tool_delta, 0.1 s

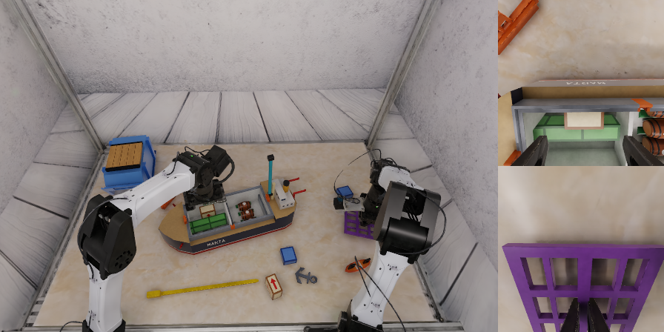R 381 840 488, -1 100 -4, 25 4 97, 9. L -142 751 511, -7 96 27, 96 -1 29, 69. Camera 865, 0 75 66, 100 1 0

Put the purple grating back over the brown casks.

R500505484496499500491 L500500500500500500501
